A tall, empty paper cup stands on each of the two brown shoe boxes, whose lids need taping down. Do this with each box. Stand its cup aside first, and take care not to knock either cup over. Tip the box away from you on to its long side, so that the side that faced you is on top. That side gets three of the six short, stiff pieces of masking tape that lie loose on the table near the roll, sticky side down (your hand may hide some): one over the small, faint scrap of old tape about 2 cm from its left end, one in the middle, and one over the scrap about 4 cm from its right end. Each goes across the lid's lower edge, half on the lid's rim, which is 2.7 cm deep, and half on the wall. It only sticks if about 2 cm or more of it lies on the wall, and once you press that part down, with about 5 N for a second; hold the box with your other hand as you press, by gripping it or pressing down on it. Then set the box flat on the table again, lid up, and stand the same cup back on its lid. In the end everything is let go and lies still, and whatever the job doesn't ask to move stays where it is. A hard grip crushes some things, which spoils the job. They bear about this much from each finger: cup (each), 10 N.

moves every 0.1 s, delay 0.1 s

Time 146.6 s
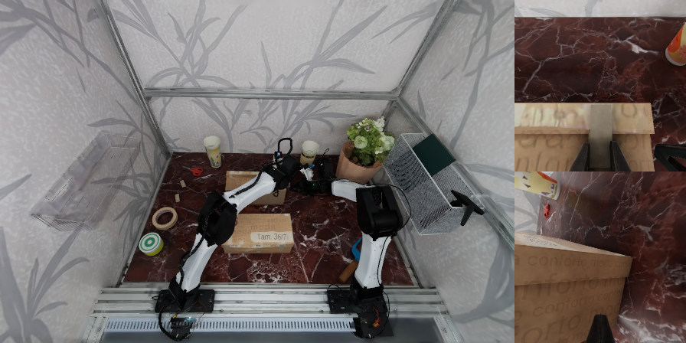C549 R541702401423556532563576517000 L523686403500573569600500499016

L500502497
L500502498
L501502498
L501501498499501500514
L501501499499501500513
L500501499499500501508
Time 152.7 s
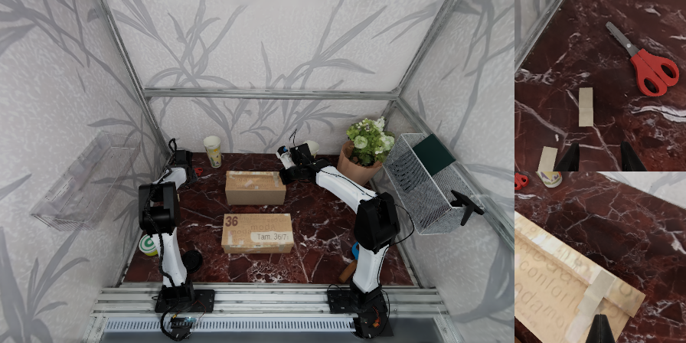C549 R527679404458575552584509554000 L413705414473583549588501547035

R491499506505499497500 L491514509
R492499505505499498500 L492512509
R492499504504499498500 L492512509502501498500
R491500504504499498500 L492513509
R491501503503499497500 L492514508501500498500
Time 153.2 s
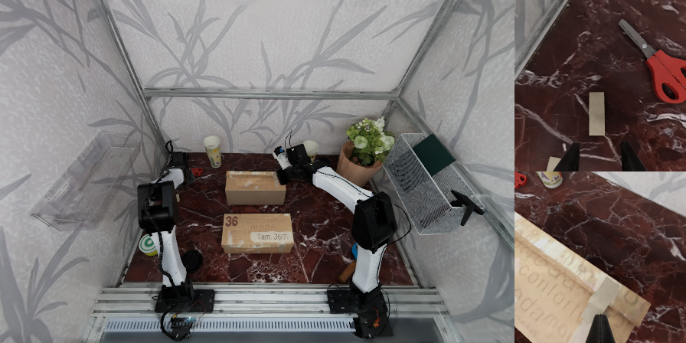C549 R525679405460574554583505555000 L409708415472583548588501548035

R492501504503500498500 L494512508
R494499504 L496510507
R496499503 L498509507
R497499503 L499509506
R496499503 L499508506
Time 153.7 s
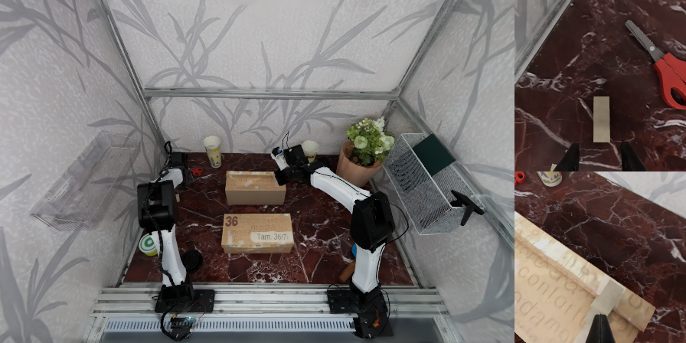C549 R524680405462574555583503555000 L408709415472583548587501549035

R496499503 L499509506
R496499502 L499507505
R497499502 L500504504
R499499501 L500501503
L500498502
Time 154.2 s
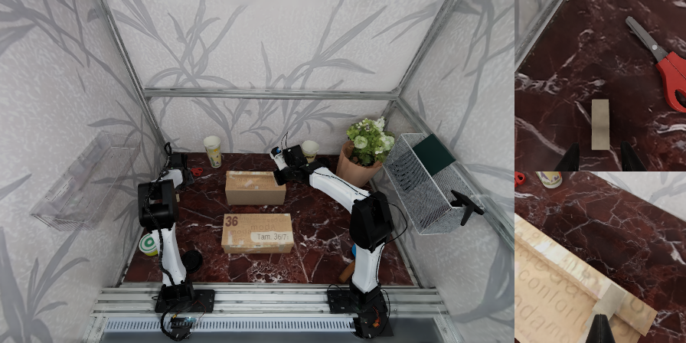C549 R523680405462574556583502555000 L407712416474584548588500548035

L500499501
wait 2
L498504499
L496508499500498501500
L497511498
L498514497
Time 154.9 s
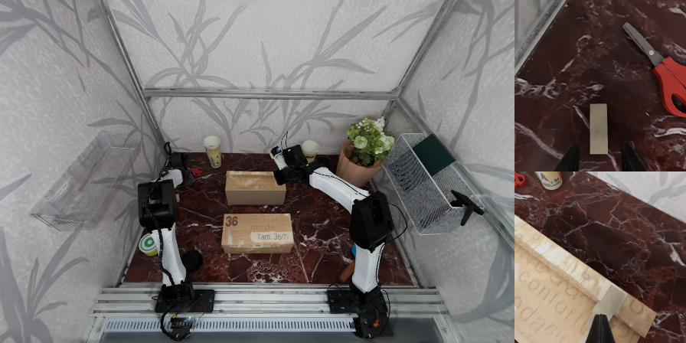C549 R523679406462573556583502555000 L407712418474583550588499548035

L499516496
L499516494
L499518493497499500500
L499518492497499500500
L499516492497498500500
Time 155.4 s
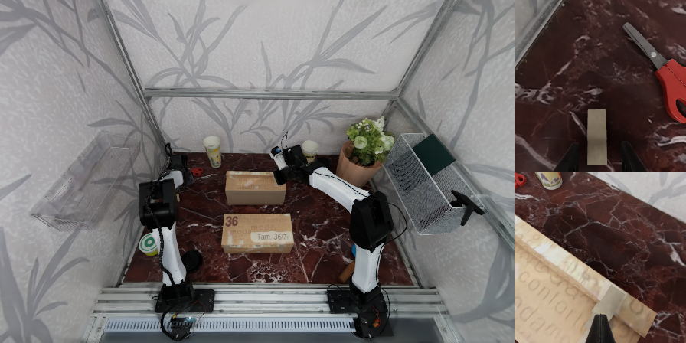C549 R523679406462573556583501555000 L407714419474582551588498548035

L500514492497498500500
L500512492497499500500
L500510492
L500509492
L500510492
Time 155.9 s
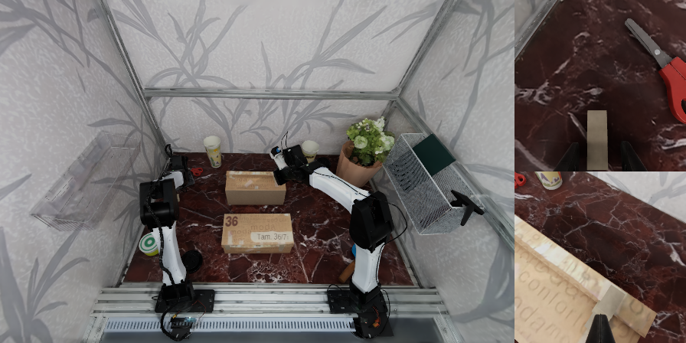C549 R523679406462573556583501555000 L407716419474582551588498548035

L500508492
L499505495
L499502497
L499502497
L499502497
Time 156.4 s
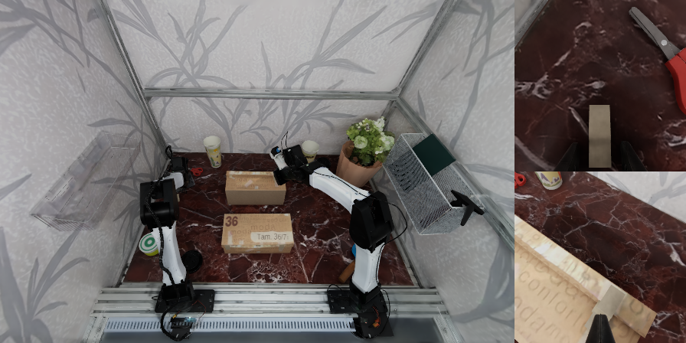C549 R523679406462573556583501555000 L407717417474583550588499548035

L500502497
L500502497
L500502497
L500502497499499500478
L500502497499499500478
L501502498499500499488
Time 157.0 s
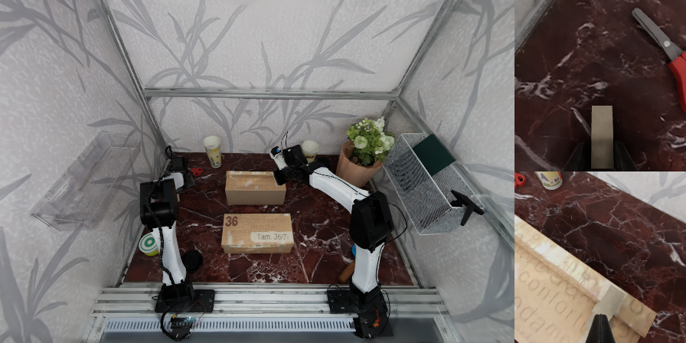C549 R523679406462573556583501555000 L406717417472582550587500549020

L502502498
L502502498
L502502498
L502486498499500499506
L502470498
L501470499
L501470502
L500472507505500500500
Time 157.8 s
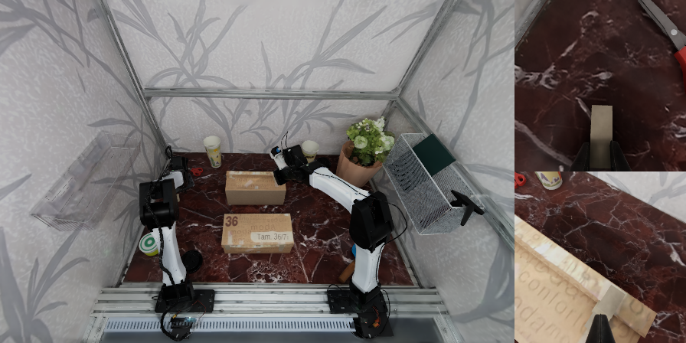C549 R523679406462573556583501555000 L407717414473585545587502549017

L499472510506500501500
L499472511507501501500
L499472511507501501500
L518461508509505501500
L537452504510510502500
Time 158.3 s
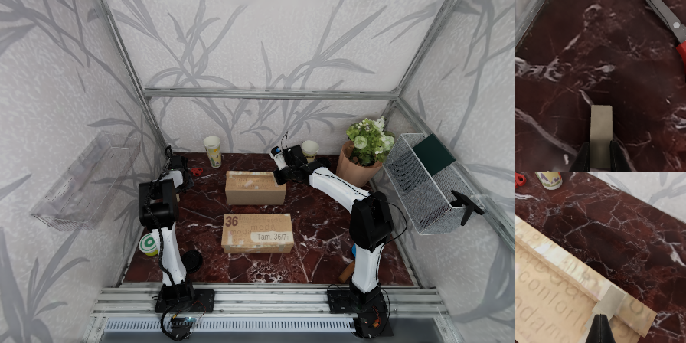C549 R523679406462573556583501555000 L407715413473586543587502549017

L553451497509514502500
L567459492506517501500
L567469488504517501500
L563475485502516501500
L554480486501514502500
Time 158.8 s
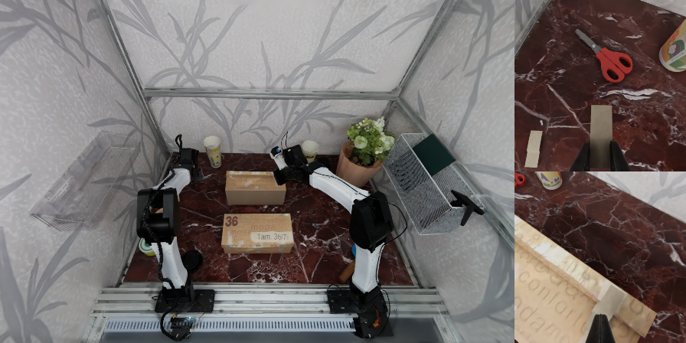C549 R523679406462573556583501555000 L427695412481580557593497535017

L548481489501513502500
L543484490501512502500
L529493492500508502500
L530493493501508502500
L533492493501509503500
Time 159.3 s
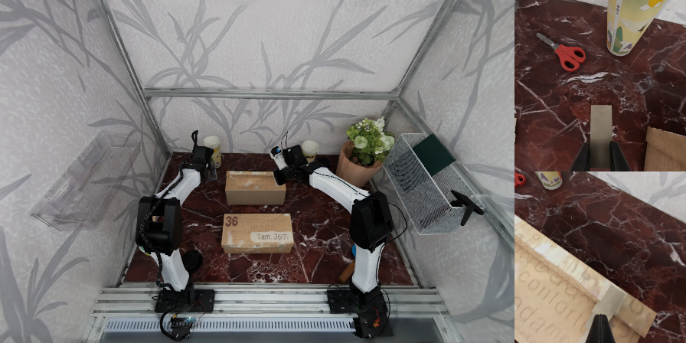C549 R523680406462573556583501555000 L444686408489578561598497522016

L541488492502510503500
L531490494502508503500
L530488496503508503500
L530487497504507503500
L534485498504508503500
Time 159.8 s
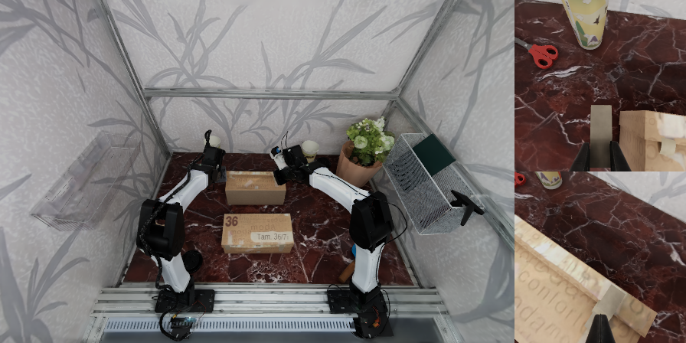C549 R523680406462574556583501555000 L456683404495578562599497511016

L533484500505507502500
L528485501505506502500
L522488502505505502500
L520491502504504502500
L519491503505504501500
